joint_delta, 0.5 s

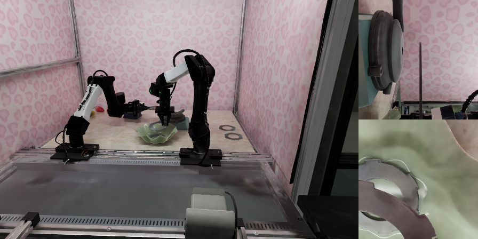R joints 49 87 60 -58 4 41, 191 -109 94, 11 2 -99, 12 -99 -1, 19. L joints -14 136 65 78 76 -98, 409 36 113, 1 -100 2, 2 2 100, 2. Camera -998 -292 536, 94 8 -33, 9 -100 0

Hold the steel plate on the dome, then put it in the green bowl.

R513484466557508525489 L500500500498500500498
